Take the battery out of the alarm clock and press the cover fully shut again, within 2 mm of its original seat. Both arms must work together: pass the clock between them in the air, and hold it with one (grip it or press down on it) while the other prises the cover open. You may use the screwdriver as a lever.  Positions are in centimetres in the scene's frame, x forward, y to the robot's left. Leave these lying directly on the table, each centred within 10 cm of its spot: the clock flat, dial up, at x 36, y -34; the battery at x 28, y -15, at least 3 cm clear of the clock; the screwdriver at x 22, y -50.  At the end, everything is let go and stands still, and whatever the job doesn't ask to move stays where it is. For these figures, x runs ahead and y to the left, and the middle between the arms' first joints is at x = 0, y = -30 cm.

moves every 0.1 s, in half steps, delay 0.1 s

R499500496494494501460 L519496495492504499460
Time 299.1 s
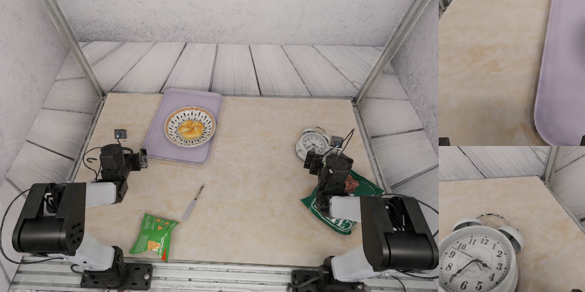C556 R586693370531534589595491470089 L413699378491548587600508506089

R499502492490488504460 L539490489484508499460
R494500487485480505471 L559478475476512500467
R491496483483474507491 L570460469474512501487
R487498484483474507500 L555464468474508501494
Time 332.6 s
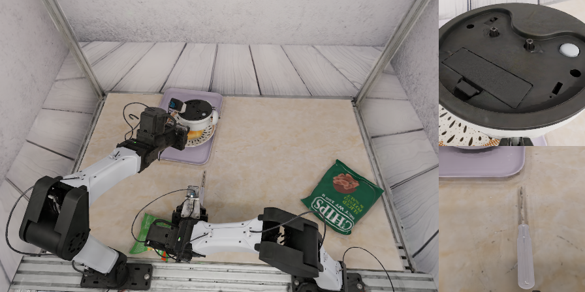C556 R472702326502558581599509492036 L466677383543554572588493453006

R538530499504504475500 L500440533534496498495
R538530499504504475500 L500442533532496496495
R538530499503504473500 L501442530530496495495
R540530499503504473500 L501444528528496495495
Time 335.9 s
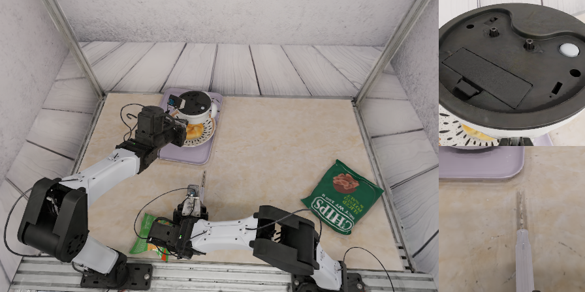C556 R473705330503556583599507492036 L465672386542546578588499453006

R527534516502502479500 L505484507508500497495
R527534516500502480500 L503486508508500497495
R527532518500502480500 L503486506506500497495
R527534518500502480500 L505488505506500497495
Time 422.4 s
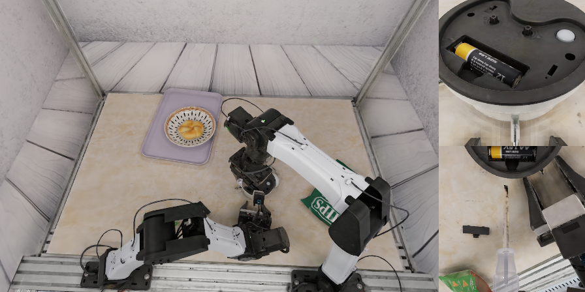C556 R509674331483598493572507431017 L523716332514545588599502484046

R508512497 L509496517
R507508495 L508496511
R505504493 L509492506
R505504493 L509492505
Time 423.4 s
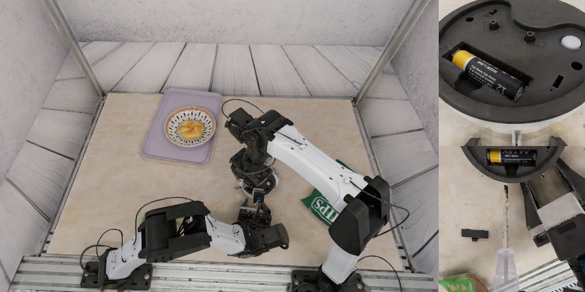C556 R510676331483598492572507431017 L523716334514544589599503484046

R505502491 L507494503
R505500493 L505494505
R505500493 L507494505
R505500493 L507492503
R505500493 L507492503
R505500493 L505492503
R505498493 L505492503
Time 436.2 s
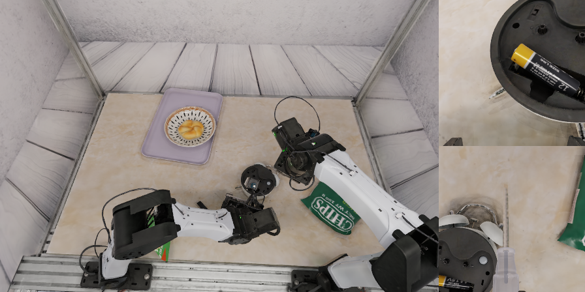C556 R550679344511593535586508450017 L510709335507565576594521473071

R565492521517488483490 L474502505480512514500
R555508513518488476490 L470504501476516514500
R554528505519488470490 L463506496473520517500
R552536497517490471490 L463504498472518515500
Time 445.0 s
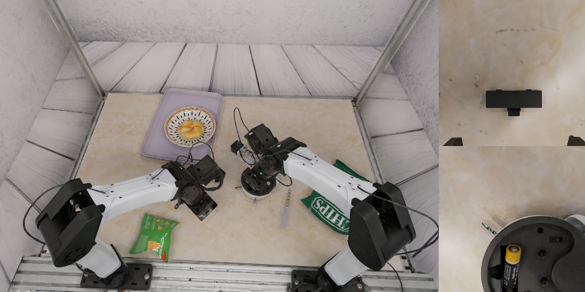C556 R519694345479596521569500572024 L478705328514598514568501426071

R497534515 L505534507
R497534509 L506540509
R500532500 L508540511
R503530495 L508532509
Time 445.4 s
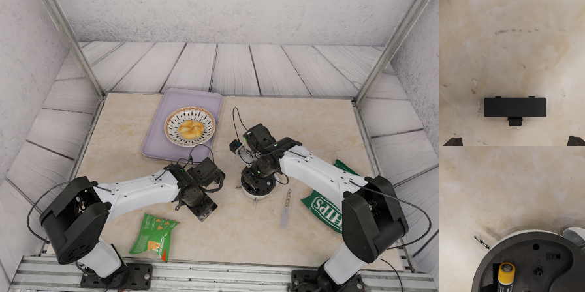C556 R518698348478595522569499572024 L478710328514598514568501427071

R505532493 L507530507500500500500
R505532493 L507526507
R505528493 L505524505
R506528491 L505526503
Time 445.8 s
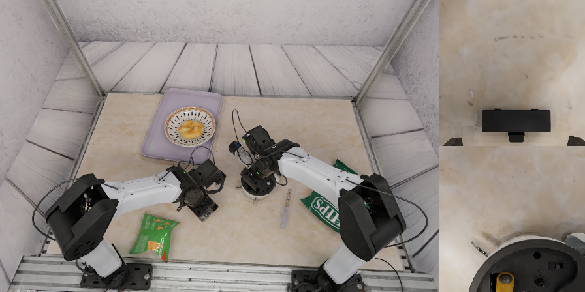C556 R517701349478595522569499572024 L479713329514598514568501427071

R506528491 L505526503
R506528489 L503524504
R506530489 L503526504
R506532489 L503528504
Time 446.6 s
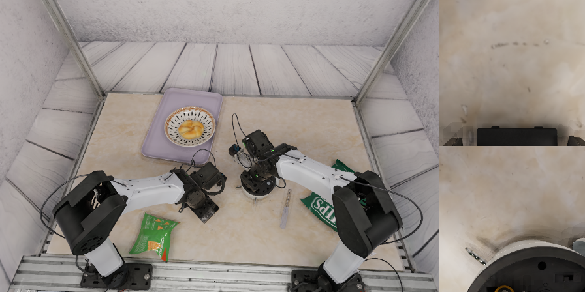C556 R517705349478595522569499572024 L479717330514598515568501427071

R508514486 L500512500
R508514486495500497500 L500512500
R506512489 L500512500
R505508491 L500512500
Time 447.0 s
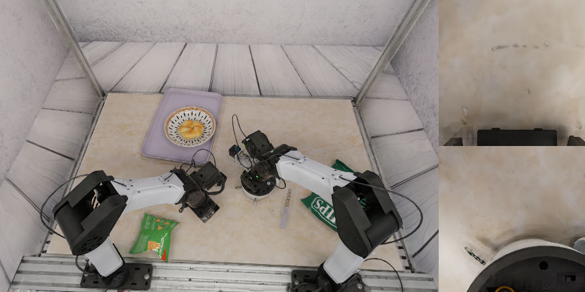C556 R518705349478595522569499572024 L479717330515598515568501427071

R505508491 L500512500
R505508491 L500512500
R505508491 L500510500
R505508491 L500504500
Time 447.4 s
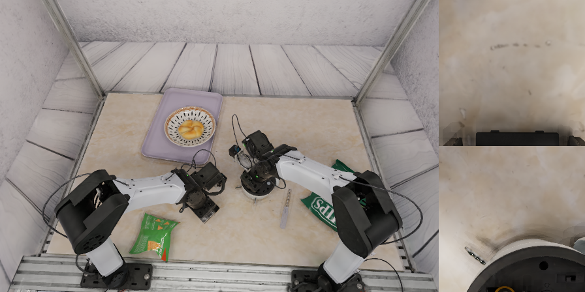C556 R518705349478595522569499572024 L479718330514598514568501427071

R505508491
R505508491
R503506493
R503504495
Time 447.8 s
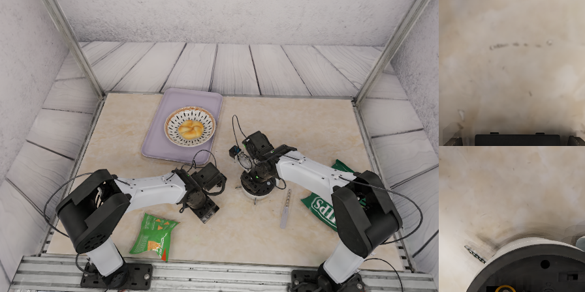C556 R518706348479595521569499572024 L479718330513598514568501427071

R503504495
R503504495
R503504495
R503506495
R503504495
R503504495
R503504495
R503504495
R503504495
R503504495
R503504495498500498477 L500500502500498500477
R503504495498500498477 L500500500500498500477
R503504495498502498487 L500500500500500500488
R506504497498502498488 L500500500500500500493
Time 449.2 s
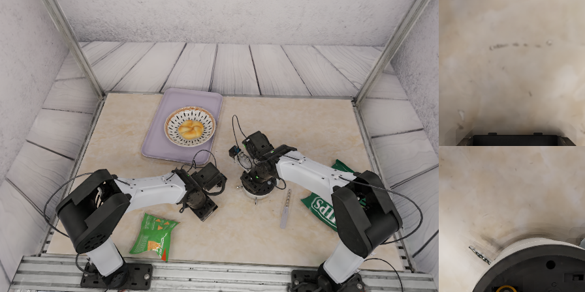C556 R517706348478595521569500572014 L479718330513598514568501427055

R506504497498502498488 L502500500500500500493
R506504497 L500500500500500500493
R506504497
R506504497
R506504497
R504504497
R504504497
R504504499
R504504499
R504504499
R504504499
R504504499
R504504499
R504504499
R500494502 L502474502
R497482505 L502448502
R493474507 L492422512502494498490
R492464510 L479404522503488495490
R488462514 L475418521503488495490
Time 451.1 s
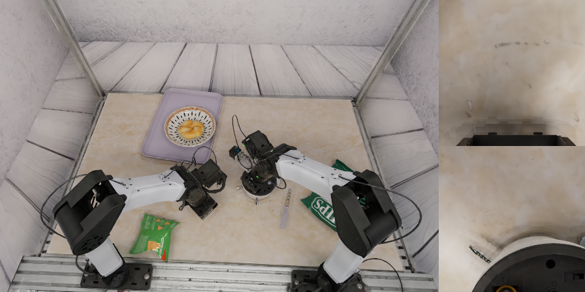C556 R518706347480596517569501572014 L479711332514598515570501428055

R487450517506500501490 L459434521502484498490
R485442519509500503490 L445446520500480500490
R483434521509500505490 L434444528502476500490
R474430523509500505490 L432438530506474497490
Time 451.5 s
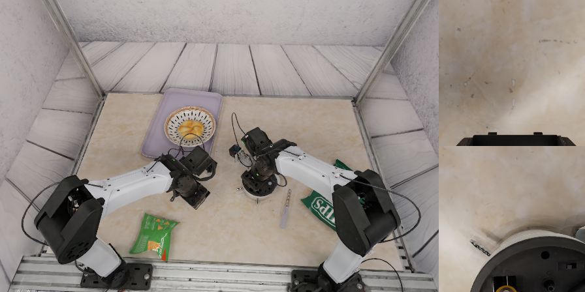C556 R519702347482597516569501572014 L470704336512598516577501437055

R465426522509498506490 L432436530507474495490
R459426523509498505490 L430438529507474495490
R464444516509498505490 L452452519506482497490
R446466516505496503490 L452454515506484497490
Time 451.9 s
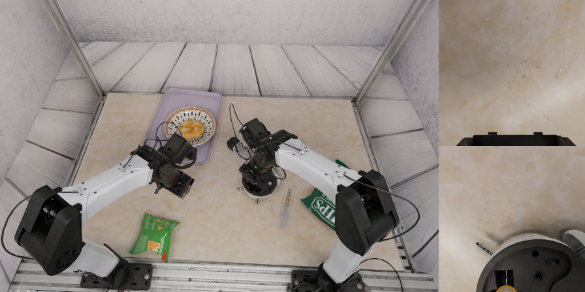C556 R515695349481597517569501572014 L458696341512597521586501450055

R430480516502496502490 L445452512506482497490
R409484524504496501490 L427444515508474497490
R427478521507496503490 L447452511508480497490
R427478515507498503490 L450452505508482497490
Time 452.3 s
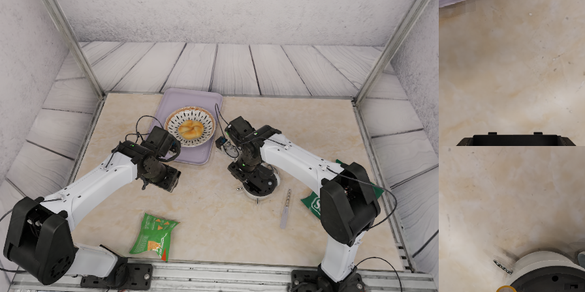C556 R506697350483598513567502575014 L449691343510596524592500461055

R421480514507498503490 L441454502506480497490
R403488517507498503490 L425448501508474497490
R421486512507496503490 L447454501508480497490
R424490505505498503490 L455456496508484499490
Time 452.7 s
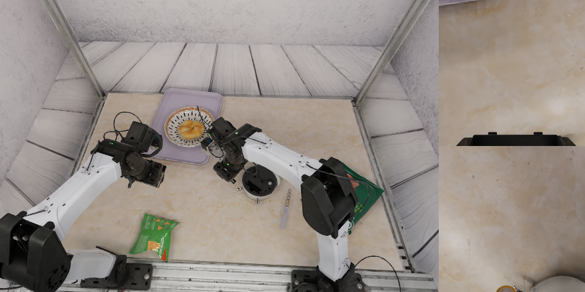C556 R496699351485598511565501576014 L439688344508596527596500472055

R421490502507498503490 L454458492508484499490
R407494502507498503490 L441456490508478499490
R399504493507496503490 L443454488508478499490
R401508489504496501490 L449458487508480499490
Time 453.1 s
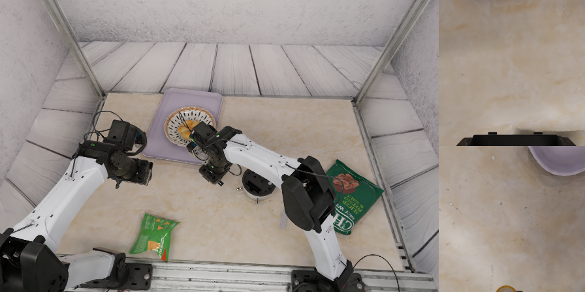C556 R484703349487599509563501578014 L430683342505595531599500484055

R419506492 L470468491506488499490
R433502498507500503490 L487476494504496499490
R447500501507500503490 L500480498
R448498505507500505490 L500482502
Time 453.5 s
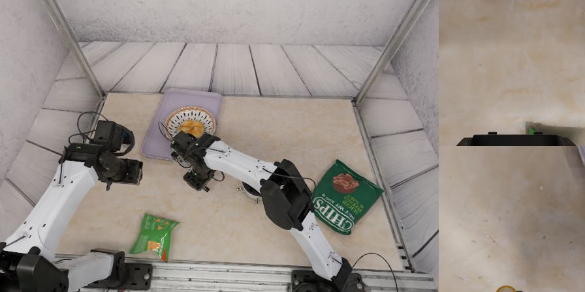C556 R475709347490599507562501579013 L426681341503595531599500489055

R446502505507498505490 L501482504
R448506503507498505490 L501482504
R452508502507498505490 L501482504
R456506504507498507490 L501482504
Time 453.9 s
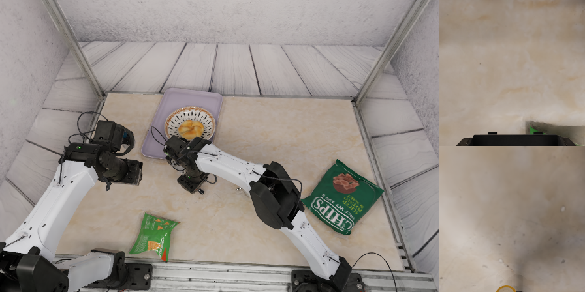C556 R470714346491599507561500579013 L426681341503595531599500489055

R463500507507498507490 L501482504
R465494510508500509490 L501482504
R466492512510500510490 L501484504
R470496511510500510490 L500490502
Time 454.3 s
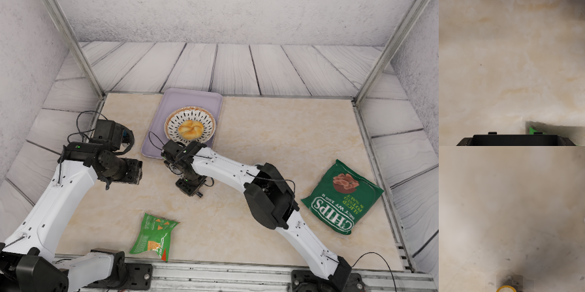C556 R469717345493600505561500579014 L426680341503595532599500489055

R469496509510498510490 L500494500
R469496509510498510490 L500496500
R469496509510498510514 L500496500
R469496509510498510514 L500496500
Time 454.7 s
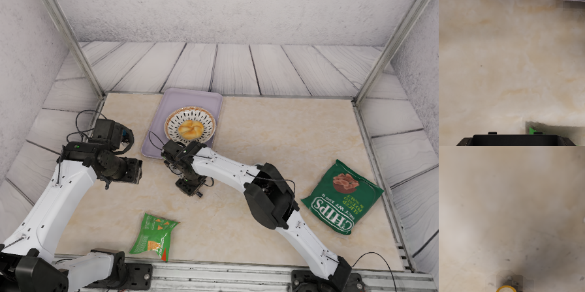C556 R469717346492600506561500579015 L426679341503595532599500489055

R469494509508498511512 L500496500
R471488509508498509500 L500496500
R477486506507498507500 L500496500
R481488505505500505500
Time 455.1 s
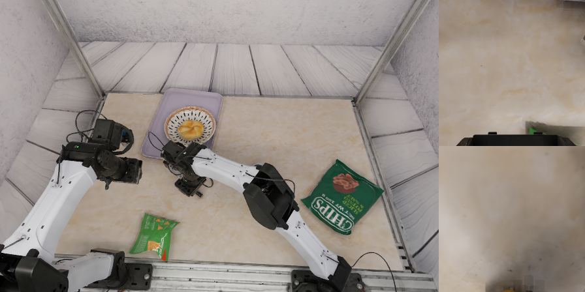C556 R468718346491599507561500579026 L426679341503595532599500489055

R481486505505500505500
R481486505505500505500
R481460505505500505500
R481432507505500507500
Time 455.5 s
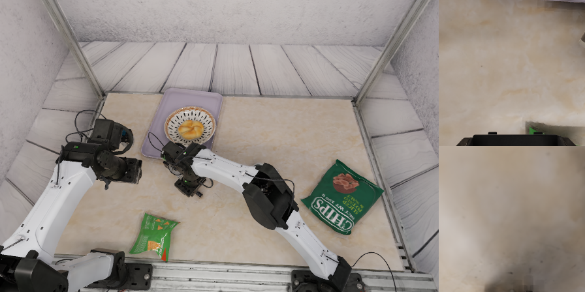C556 R468718346490599507561500579026 L426679341503594533599500489055

R490406512510500510500
R504394513510502512500
R512406508510502510500
R524390512515504518500 L514498512502504502490
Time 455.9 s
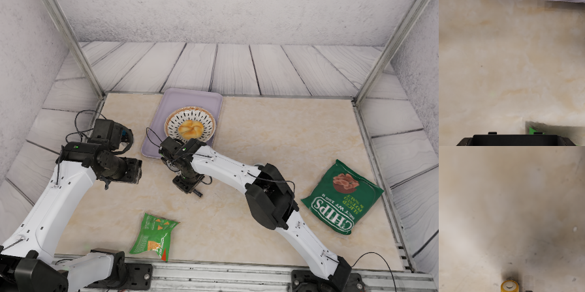C556 R467711347489599508561500579026 L426679341503594533599500489055

R538382518520508523500 L530498521502508502490
R547376524523510528500 L542496531502510502490
R520392531525508528500 L533502527502508502490
R520400533527508528500 L540504534502508502490
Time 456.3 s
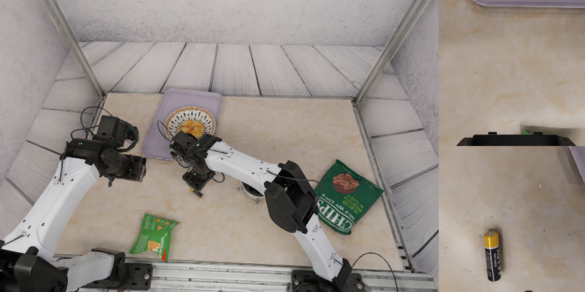C556 R477701347485598513565500576026 L431677344506594533599500483055

R529410527527508528500 L553504537504510501490
R550412522525510526500 L571502548504514501490
R533412525525508526500 L554504539504508499490
R531410537527510528519 L555504537506508499490
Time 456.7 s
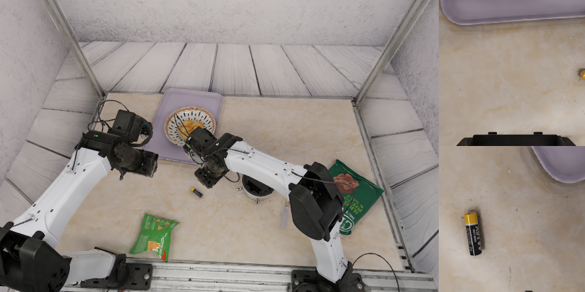C556 R486695348480596520569500572026 L440677349508594533597501474055

R537420538527510524519 L565506533506510501490
R557428535524514522510 L584506538506514501490
R542430533522510519500 L565508533504508499490
R541428537522512519500 L562510530506506499490
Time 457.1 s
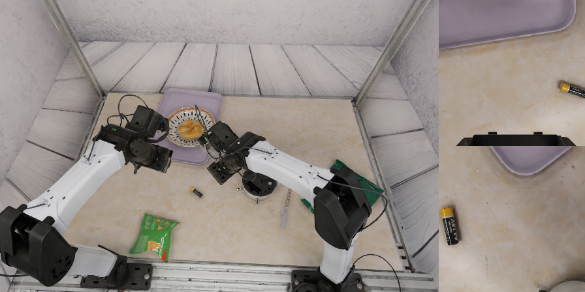C556 R497691351476594526575500566045 L450677353512593534594501466055

R544432541521512517500 L569510524506508499490
R562438540519516515500 L590510525506512499490
R547442534519512513500 L571510522504508499490
R546440532519512513500 L567514521506506499490
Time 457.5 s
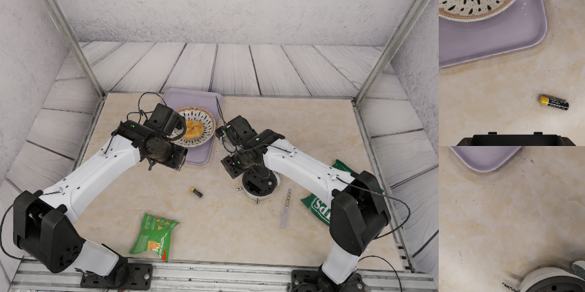C556 R507688355477592532581500558045 L462678355515593535591501459055

R551442534518512511500 L572514516506508499490
R565442533518516511500 L590516515506512499490
R550444532518512511500 L571514514504508499490
R550444528518512509500 L569518510504506499490
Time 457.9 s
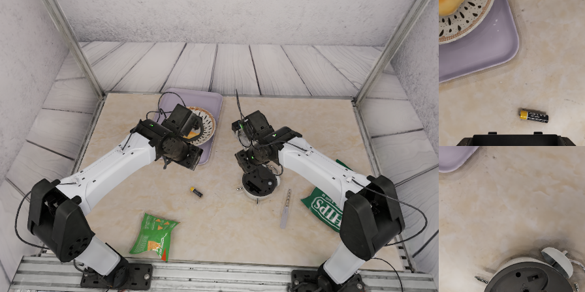C556 R516687358479591535586500551045 L471679356518592535588501453055

R553444525518512509500 L574518505506506499490
R569446524518516509500 L590520502506510499490
R555446523518512509500 L573520501504508499490
R552446521520512509500 L569520500504506499490
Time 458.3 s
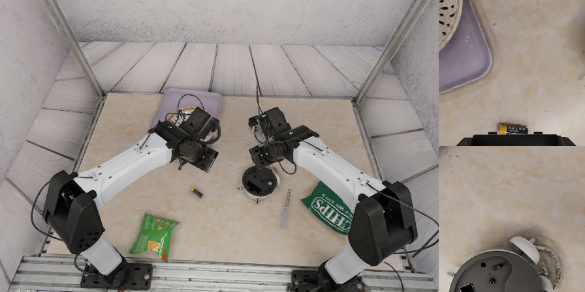C556 R529685361483591539591500541045 L484681355521591535584501445055

R556448519519512507500 L573522497506506499490
R570450514519516507500 L588524493506508499490
R556450517519512507500 L574524493504506499490
R553450513519512507500 L570524492504506497490
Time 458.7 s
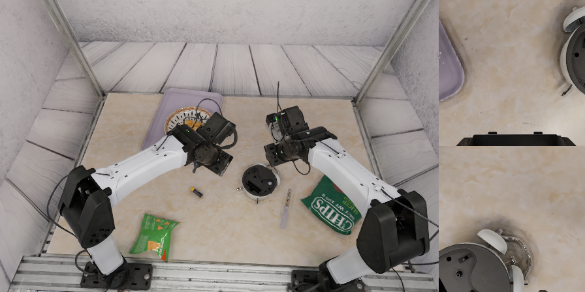C556 R541683361487590542595499531045 L496683353524591534580501440055

R557452510519514505500 L569524488504506497490
R572452508519518505500 L582526483506508497490
R557452510519514505500 L570524484504506497490
R556452506521514504500 L562528485504504499490
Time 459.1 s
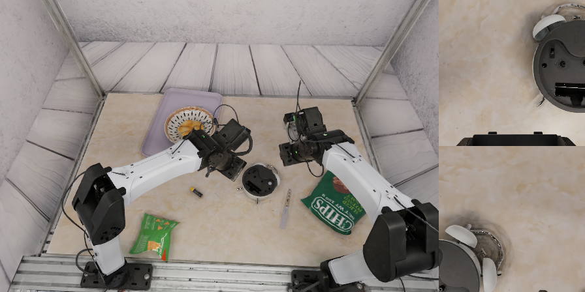C556 R552682361491589545598499520045 L506685349528590534576501435055

R557456500521514502500 L556528486504502499490
R572456495521518502500 L562530485504504497490
R555454502521514502500 L552528487
R553454501521512502500 L545532488504502499490
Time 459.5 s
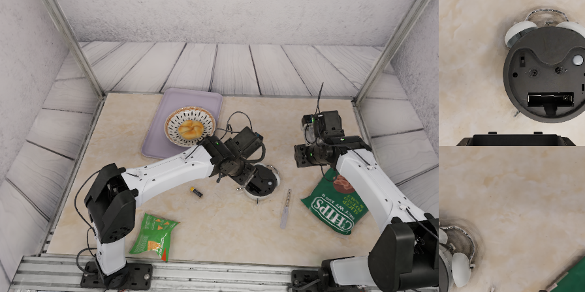C556 R564682358497588547600499509045 L513687346530590533573501432055

R551458499520512500500 L537530493
R552460495518512501500 L535532492504500499490
R541458501520510500500 L530530495
R529458503520506500500 L524536498
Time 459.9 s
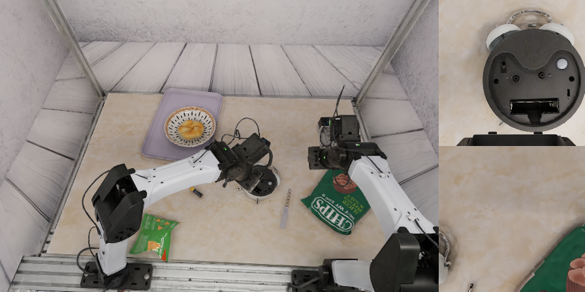C556 R572681356501587549600499500045 L517689345531589533572501430055

R525462502518504499500 L520542499
R525462504518504499500 L518548497
R519460507518504499500 L513550494500498502490
R510462510518500499500 L505554493
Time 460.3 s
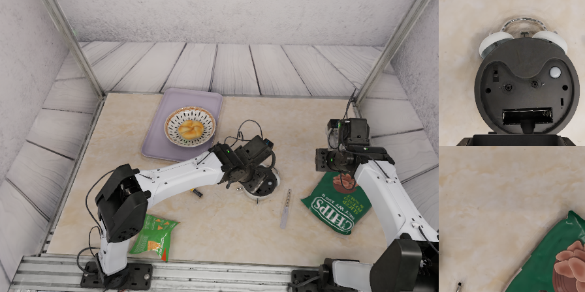C556 R576681354503587549600499495045 L519691345533588534572501430055

R502462512518498499500 L501554494
R500462514518498499500 L501554494
R498460514518496499500 L503554495
R499460516518496499500 L501556496
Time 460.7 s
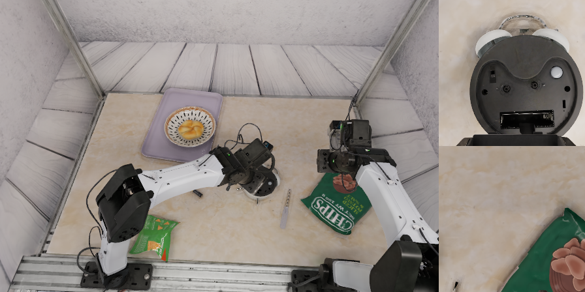C556 R577682353503587549600499495045 L519693345533588535572500430055

R499460516518496499500 L501550494
R498460514518498499500 L501544494
R498460514516498499500 L501538494
R498460514516498499500 L501536494
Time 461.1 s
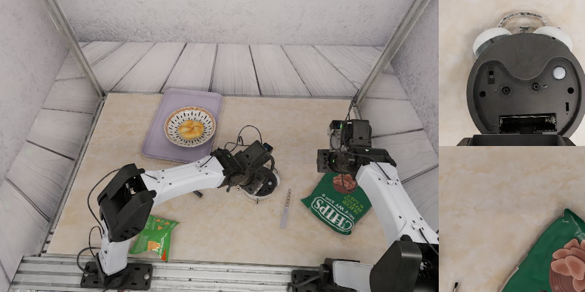C556 R577681353503587549600499495045 L520695345533588535572500430055

R498460514516498499500 L499538492499498504490
R498460514516498499500 L499538492497498507490
R498460514516498499500 L499538492497498507490
R498462514516498499500 L499536492497498507490
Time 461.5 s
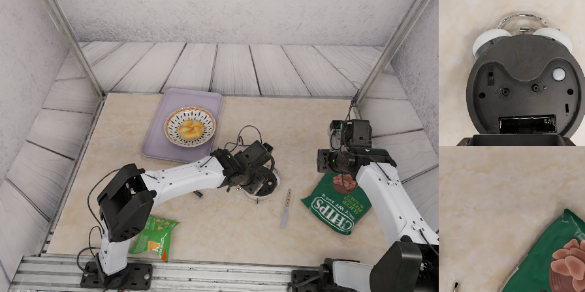C556 R577680354503586551600499495045 L520695345533588535572500430055

R498468514514498500500 L499536492497498507490
R498478513510498500500 L499534492499498504490
R500484510506498501500 L499534492499498504490
R500486510 L499534492499498506490
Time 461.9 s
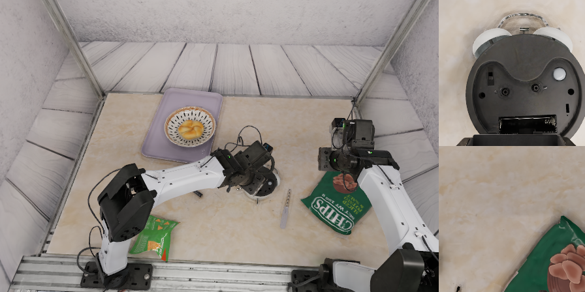C556 R577678354504584554600499495045 L520695345533588535572500430055

R500486510 L499534492497498507490
R500488510 L499534492497498507490
R499488508 L499534492497498507490
R499488508 L499534492497498507490
R499488508 L499532492499498506490
R499488508 L499528492
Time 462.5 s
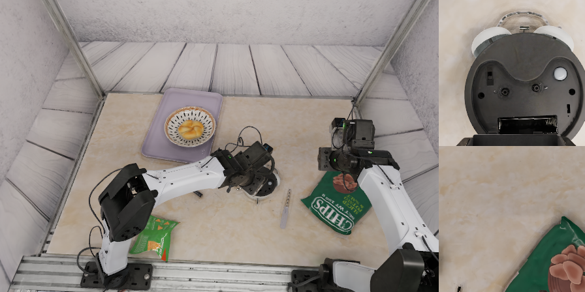C556 R577678354503584554600499495045 L520697345532588534572501430055

R499488508 L497518494
R499488508 L498512498
R501490508 L496512499
R501494504 L498512498
